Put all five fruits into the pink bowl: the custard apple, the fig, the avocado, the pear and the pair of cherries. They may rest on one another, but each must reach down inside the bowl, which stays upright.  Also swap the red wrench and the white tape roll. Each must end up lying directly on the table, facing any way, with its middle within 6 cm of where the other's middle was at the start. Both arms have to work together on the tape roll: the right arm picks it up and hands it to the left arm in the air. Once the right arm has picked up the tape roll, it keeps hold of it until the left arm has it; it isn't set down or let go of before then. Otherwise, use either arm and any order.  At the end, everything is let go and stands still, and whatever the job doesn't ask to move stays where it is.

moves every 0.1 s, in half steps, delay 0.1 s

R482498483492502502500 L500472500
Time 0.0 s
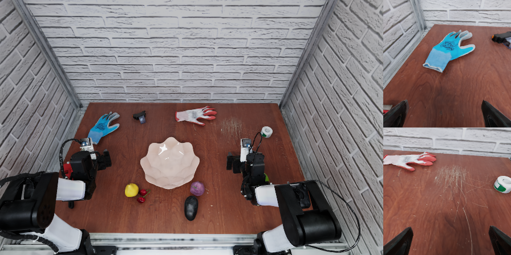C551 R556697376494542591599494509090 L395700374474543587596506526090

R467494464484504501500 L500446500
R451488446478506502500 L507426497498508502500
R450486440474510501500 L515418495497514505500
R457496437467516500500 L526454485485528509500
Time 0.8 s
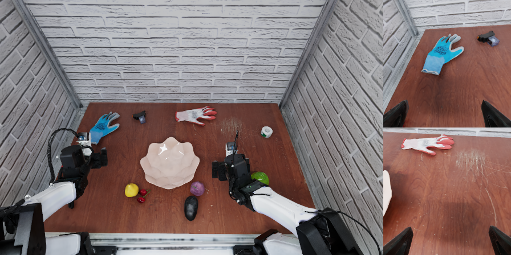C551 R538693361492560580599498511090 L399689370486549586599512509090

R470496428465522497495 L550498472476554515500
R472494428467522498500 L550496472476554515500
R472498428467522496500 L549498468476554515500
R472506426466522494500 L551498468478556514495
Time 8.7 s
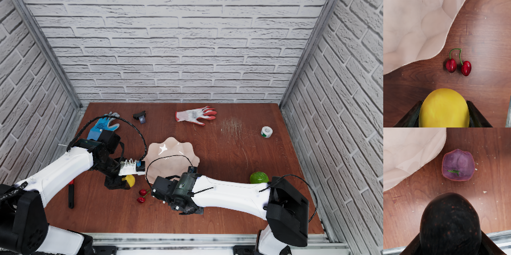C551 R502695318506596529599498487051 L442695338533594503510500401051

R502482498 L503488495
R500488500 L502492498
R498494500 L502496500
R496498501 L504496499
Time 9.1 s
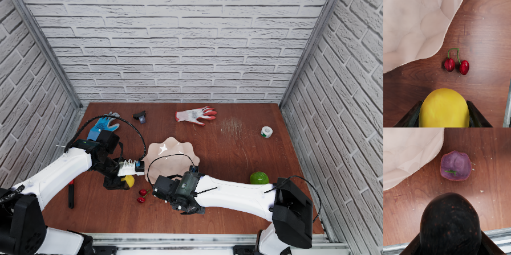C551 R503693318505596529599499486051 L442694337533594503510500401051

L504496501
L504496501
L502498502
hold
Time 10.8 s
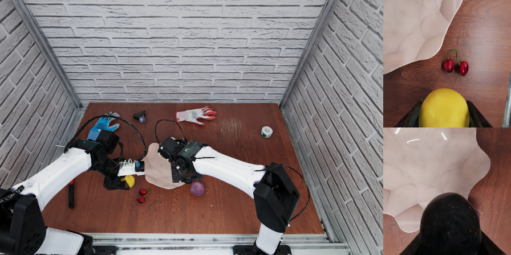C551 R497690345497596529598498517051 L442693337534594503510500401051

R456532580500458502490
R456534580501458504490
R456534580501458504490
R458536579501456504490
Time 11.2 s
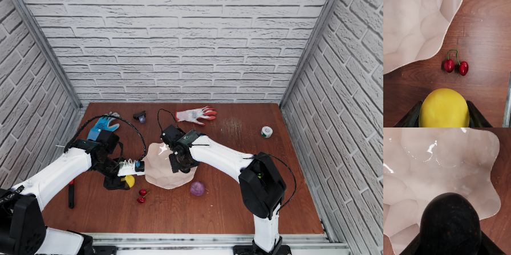C551 R494694358492596527594498534051 L442693337534594503510500401051

R460540579500456502490
R465556562500464502490
R468570545498472502490
R476572521498480502490
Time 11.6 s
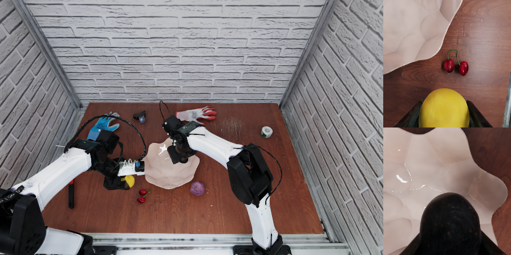C551 R490699370488596525587498550051 L442693337534594503510500401051

R478566510499488504490
R481546508501492506490
R486538503499496504490
R490534500
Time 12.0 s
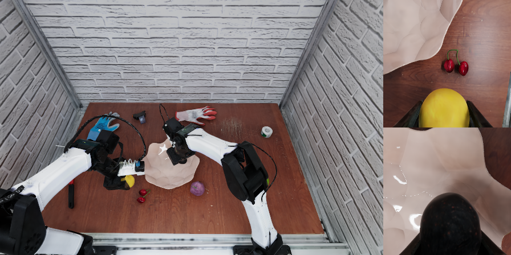C551 R489704372486596525584498554051 L442693337534594503510500401051

R493534497
R493534497496498501514
R493534497496498501512
R497532494496498501510
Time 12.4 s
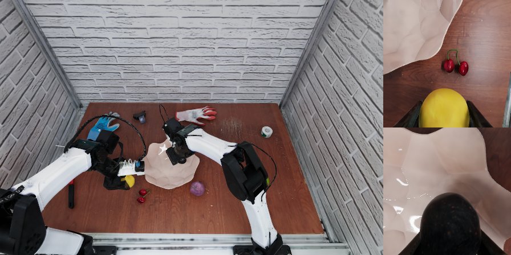C551 R488705373485596525584499555057 L442693337534594503510500401051

R499522494
R500510498
hold
hold
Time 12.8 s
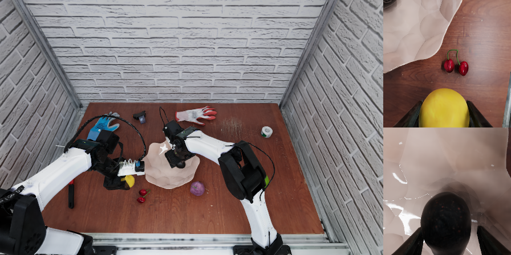C551 R487708372484596523583501556062 L442693337534594503510500401051

hold
R502470500
R502440500
R525426493502506500500
R544416487504512501500
R572428474504518501500
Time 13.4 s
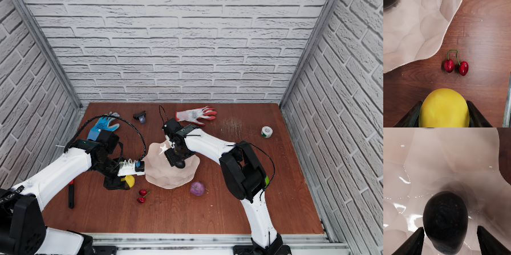C551 R488705372485596522583500556062 L442693337534594503510500401051

R588436469504522501500
R592450468506526501506
R588460473506526501506
R585466474509526502506
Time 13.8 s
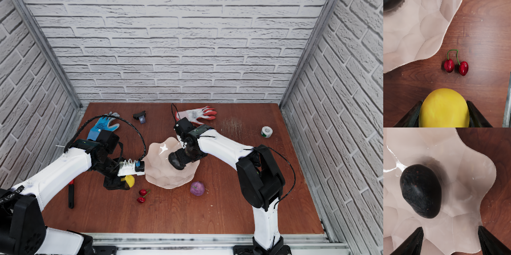C551 R501700366487597523588500548066 L442693337534594503510500401051

R581464478511526504500
R582464480511526504500
R580464483513526506500
R580468483513526504505
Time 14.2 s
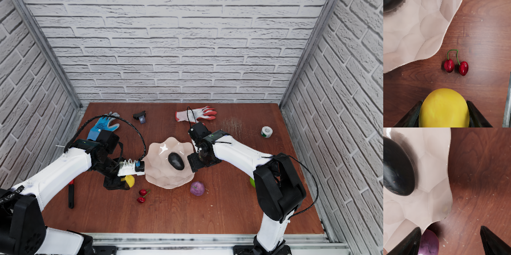C551 R515698361491597524592499538069 L442693337534594503510500401051

R581470478511526504505
R582472480511526504505
R583472478511526504500
R583474478511524502500
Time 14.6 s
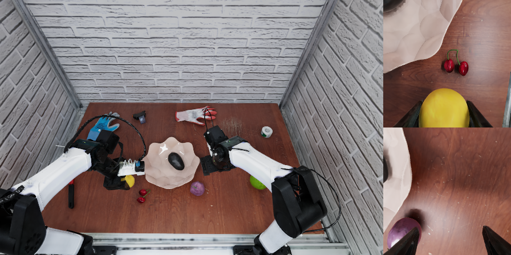C551 R529697356493596527596499527075 L442693337534594503510500401051

R581476476511524502500
R581478476511524502505
R582480472508522500505
R582480472508522500505
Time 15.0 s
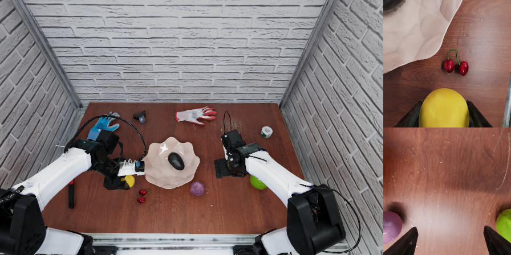C551 R542696352496595530599500514079 L442693337534594503510500401051

R582482470506520501500
R583486464504518499500
R580488462504516499500
R576488461502514500505
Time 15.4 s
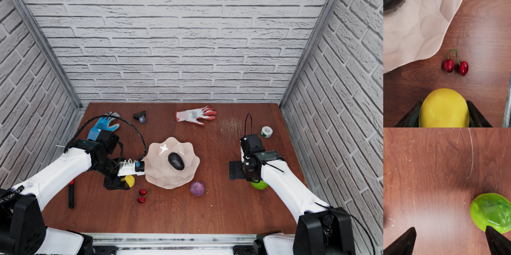C551 R556694348501594534600499500082 L442693337534594503510500401051

R568488463502512502505
R547490469502508502500
R536498473500506502500
R528502478500504502500
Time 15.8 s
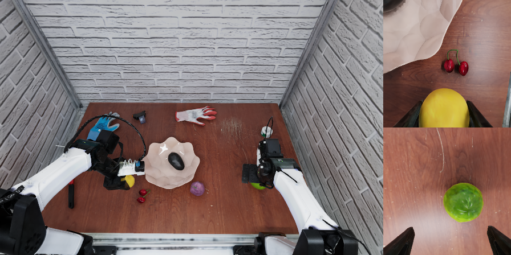C551 R568693344504594535600499490086 L442693337534594503510500401051

R527504483500504502500
R524502485502504502500
R513496491
R506498497
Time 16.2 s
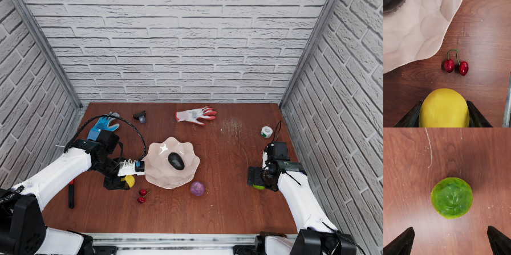C551 R573695342505594532599499486086 L442693337534594503510500401051

R503500504506498501500
R503504506506498501500
R503506507506498501500
R503508507506500501500
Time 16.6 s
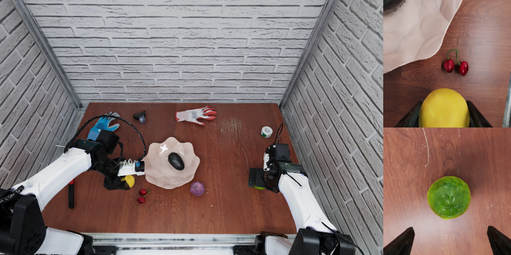C551 R574697341505594533599499487087 L442693337534594503510500401051

R499504506
R499498506
R499494506
R499494504
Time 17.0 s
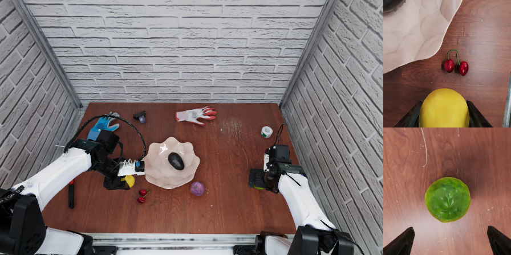C551 R575698342506594533599499486087 L442693337534594503510500401051

R498494502
R496494503
R498494502
R498494500
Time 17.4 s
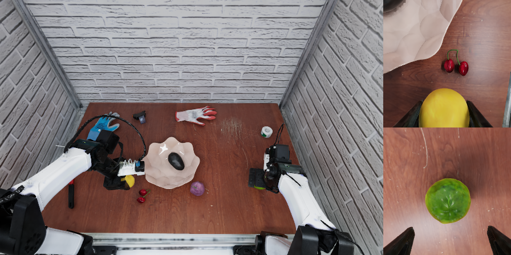C551 R575698342505594534599499487087 L442693337534594503510500401051

R498496500
R500496500
hold
hold
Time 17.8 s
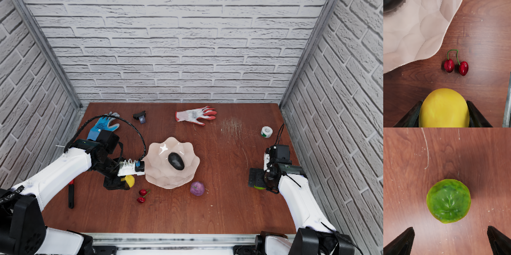C551 R574698342505594535599500487087 L442693337534594503510500401051

hold
R501520516 L514494518
R502538534 L528488537
R504562540 L539486556
R504570540 L546494558494500503490
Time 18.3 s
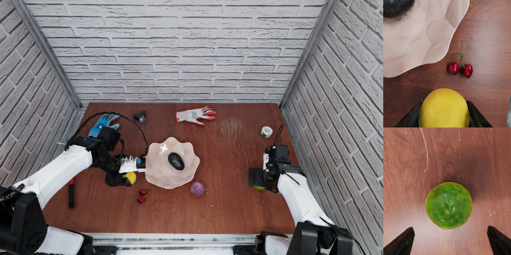C551 R575701344505594534599500487087 L445691341535594506509503400051

R503558536 L543502557493498503490
R503542536506500499500 L543506557493498503490
R502522530508500498500 L541516555491498506490
R500510520 L541524555491498506490
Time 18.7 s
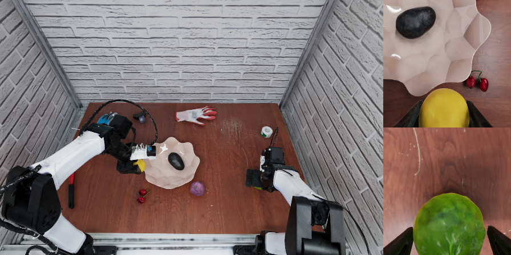C551 R575711348505594533599500487087 L453688352536593506508504400051

R498504513 L541532553491498506490
R499504506 L541536553491496506490
R498506502 L541536555493496505490
R498506500 L542536557495498505490
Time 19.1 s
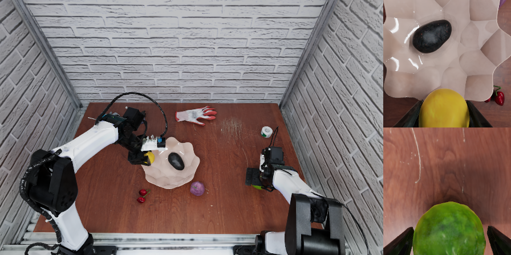C551 R576711350505593536599500487087 L460690362536593505508502400051

R500506498498500500466 L541542555493498505490
R500504498498500500466 L541546553493498505490
R500502498498500500477 L530562537493498505490
R500502498498500500479 L518574521493498507490
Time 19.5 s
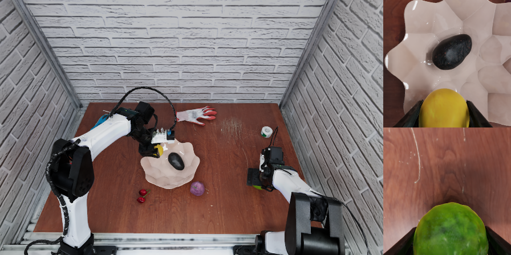C551 R576711350505593535599500487075 L468694373536593505508503400051

R500476498498500500479 L507576507493498507490
R500450500498500500479 L503574506495498505490
R482426501 L500560498495498505490
R465408509 L499550494493498505490
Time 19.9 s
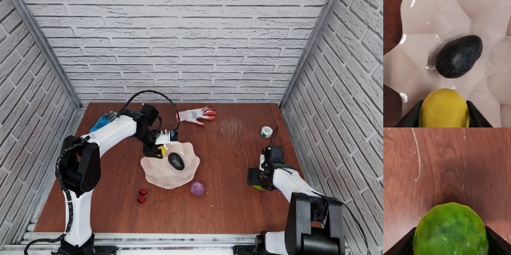C551 R575709350505594534599500487075 L469700375536593505508502400051

R441420509 L497540494493498505490
R431444503 L497538494493498505490
R428462497496506499490 L497538493493498505514
R431464501498510498490 L497538493493498505512
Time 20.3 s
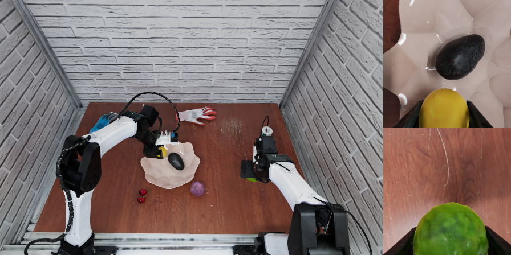C551 R565699352502593536600501491075 L470701375536593505508502400052

R432462509500510498490 L496534491493500505510
R435462512501512496490 L497524493495500505500
R441464511501512496490 L499480496
R447466510501512496490 L498444498
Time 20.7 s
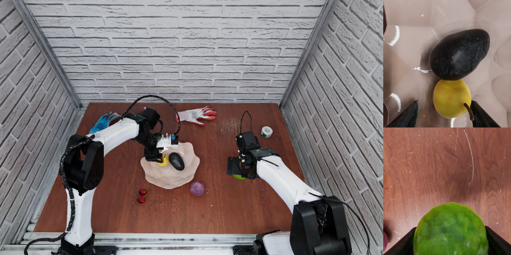C551 R551695353502594535600501492074 L469705374534594502508499400062

R463470509501512496490 L492418489500502498500
R475474509501510496490 L486398478501504494500
R489478506501510496490 L482410471501504494500
R499482504501508496490 L473416452502508487500
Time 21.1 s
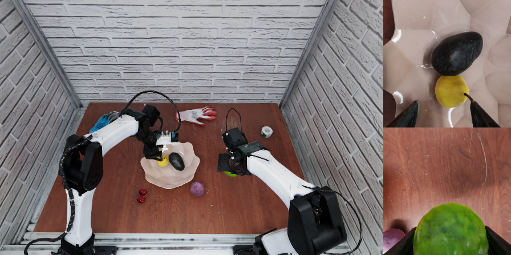C551 R544693355503594534599501490074 L469700373533594501509498400062

R503482504503506495490 L464428440504510481500
R505484503503504495490 L453450424504512477500
R503484504 L454464421504514477500
R503482506 L462472428507516474506
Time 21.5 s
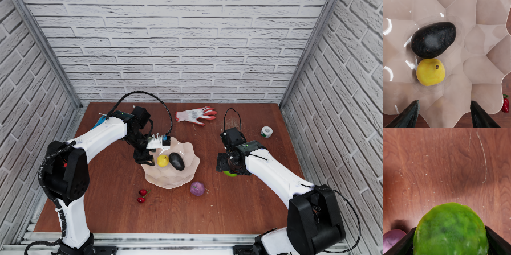C551 R543693355504594534599501487074 L462695362536593497507494400062

R503484506 L469474433511518473506
R503484506 L467474433511518471505
R502490502 L467472435513518471500
R502496500 L468480437513518471500
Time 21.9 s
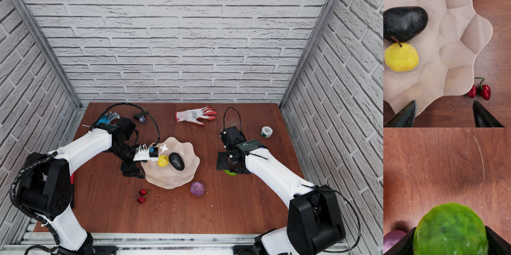C551 R543691355505594535599500487074 L454696350543590495502493400069

L469488435513518471500
L474502438511518471500
L480510449511518471500
L492504467512516475500
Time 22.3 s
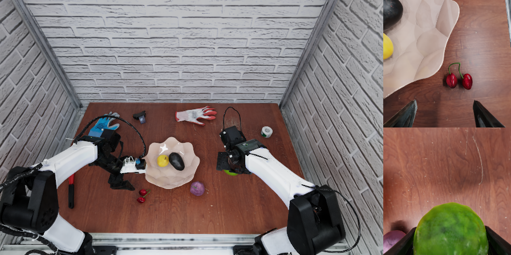C551 R544691355506594535599499487074 L447699339551586492497493400069

L502504477514514477505
L507502484514514479505
L508502486513510481500
L506500491511508484500
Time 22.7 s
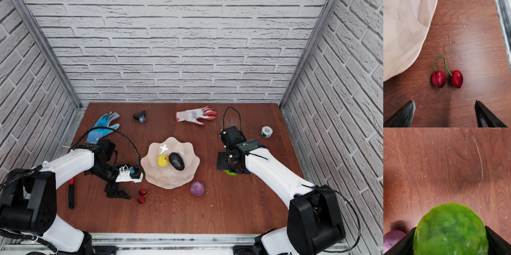C551 R544691355506594535599499487074 L445704334555583490491494401074

L507494495511506486500
L510492498510506486500
L514492499510504488500
L516494499508502488500
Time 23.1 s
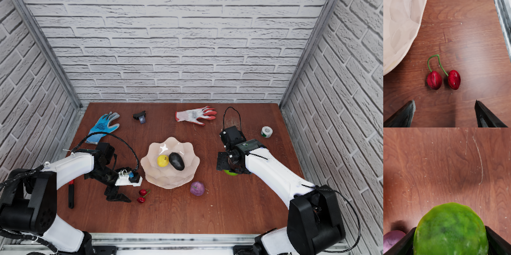C551 R544691355506594535599499487074 L445707332557582490489496401074

L518498497506502489500
L518496499504502489500
L516490499504502489500
L514488497502500491500
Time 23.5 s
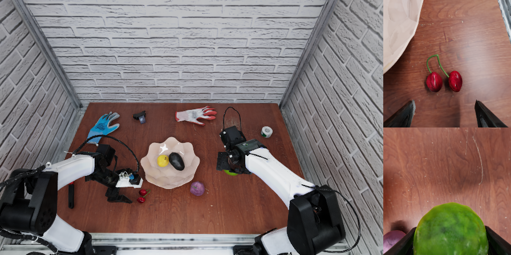C551 R544691355506594535599499487074 L445709332558581492488499401074

L511488496500500492500
L511486496500500492500
L511484496500500492500
L509484496500500492500
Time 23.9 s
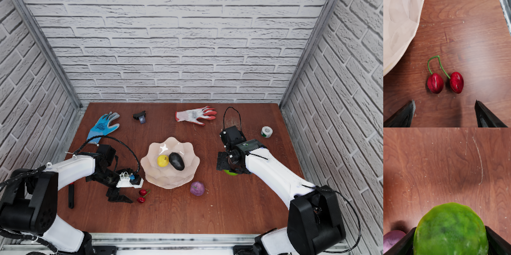C551 R544691355506594535599499487074 L446709332558581493488500401074

L509486496498500492500
L507488497499500494500
L503490495
L501492496
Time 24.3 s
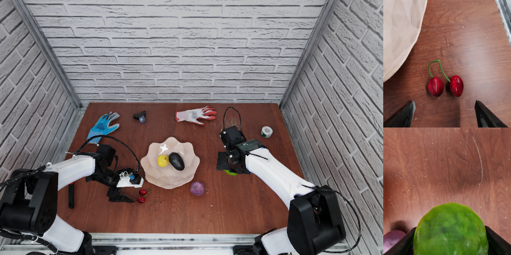C551 R544691355506594535599499487074 L447708332560579493488500401074

L500494498
hold
hold
hold
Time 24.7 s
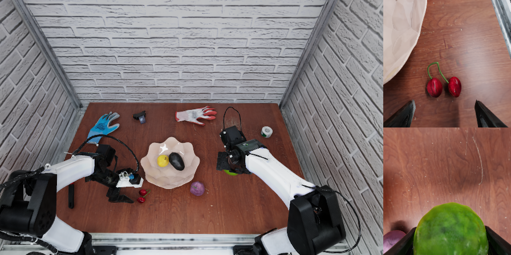C551 R544691355506594535599499487074 L447707332561579492488499401074

hold
hold
hold
hold
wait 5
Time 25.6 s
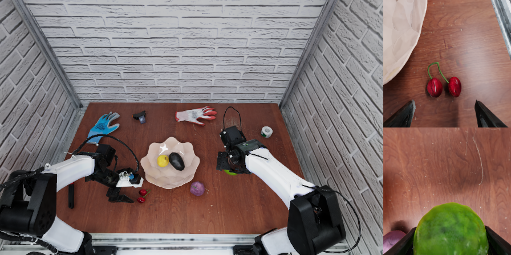C551 R544691355506594535599499487074 L447707332561579492488499401074

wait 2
R478498500500484502490 L510520500500494500500
R457496500500470502490 L520536498500488500500
R435494500502456502490 L528550497500488500500
R425490500502448502490 L532554496500490500500
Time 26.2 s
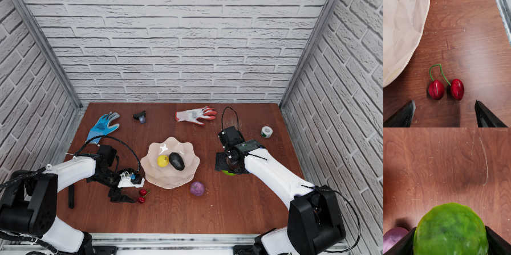C551 R540691355502594535600500494074 L449709332561579494490500400074

R422490505505446503490 L527544505502492500500
R422494505502444502490 L524538508504494501500
R420498505502444502490 L514526508
R415502504502444500490 L507520503
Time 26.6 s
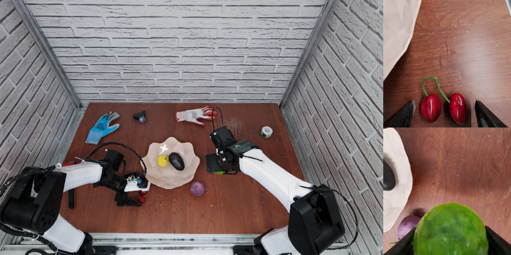C551 R529688355491592537598502520074 L453714331562579495492500400074

R415500504502444500490 L500516500
R415500504502444500490 L497516496
R423502503502442502490 L497516493
R429504501502442502490 L497516493
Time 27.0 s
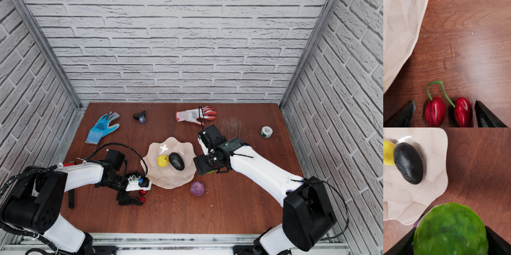C551 R517687355481592535589501545074 L454715333562578497493501400074

R431510501502440502490 L497514493496500503460
R429514501502440502490 L497508496498500502460
R418520499502440502490 L500504500500500500477
R414524496500442502490 L500502500500500500480
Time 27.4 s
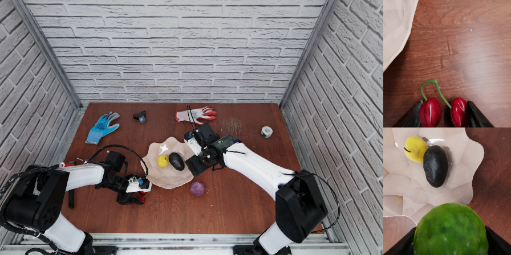C551 R507687355472591530574501567074 L454716331561579496494500400053

R410524497502440502490 L484484501500500500481
R414524496503440504490 L469466500500500500481
R416524498503440504490 L456442502
R418526495501440504490 L448422504
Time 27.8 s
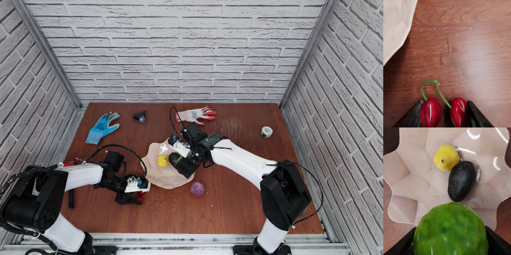C551 R495690355464591522553501585074 L452716331561579496495498400053

R420530495501438504490 L448412506504504499490
R425534490501438504490 L447412498502506500490
R441550489498450502490 L449418489498508498490
R455564486498462500490 L450420485498508498490
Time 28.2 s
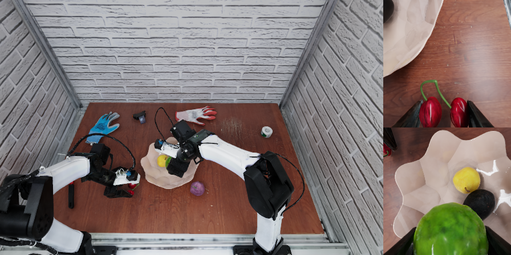C551 R483693356458590513529500596074 L443705335561579499497501400053

R471568487496476501490 L468440482498510498490
R482564489496484501490 L486458480500508498490
R490550490496490501490 L496474480500508498490
R496542489494492499490 L500478488
